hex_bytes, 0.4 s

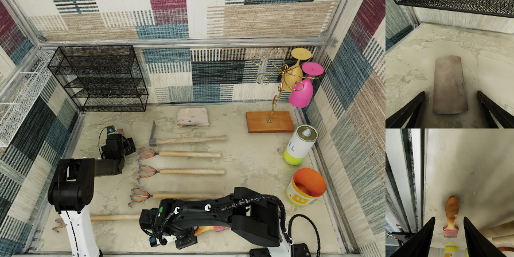R -60 865 188, 18 98 5, -30 1 96, 52. L -395 893 593, -28 56 78, 94 0 34, 92. Camera 906, -4 80 60, 100 5 0

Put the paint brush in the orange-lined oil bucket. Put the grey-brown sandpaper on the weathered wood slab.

7FE7FC8A28008008006E97EE7FF85A7FE80780E000
